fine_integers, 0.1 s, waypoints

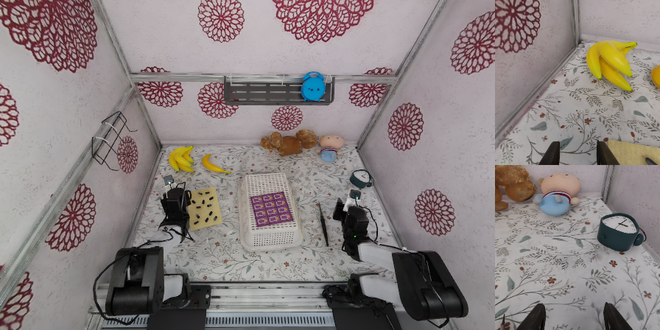R 328 -341 100, 91 -27 -32, -27 -96 6, 47. L 361 384 135, 83 43 -36, 44 -90 -7, 30. Camera -126 81 886, 64 -1 -77, -1 -100 1
32817,-34135,9981,23867,-2782,16915,4673,36080,38427,13478,-23127,-4773,-15642,2990

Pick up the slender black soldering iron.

27156,-29264,6887,27037,-1299,14230,4547,33732,33523,12597,-27002,-2805,-12008,2033
